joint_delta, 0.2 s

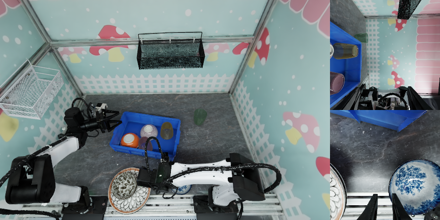R joints 81 83 55 -61 18 78, 89 -79 97, 31 -4 -95, 4 -100 5, 22. L joints 2 82 40 34 73 -80, 333 157 255, 34 -94 -5, -2 -6 100, 68. Camera -129 -76 880, 63 0 -77, -1 -100 -1

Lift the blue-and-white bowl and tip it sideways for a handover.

R495542498491484499501 L500500500500500500501
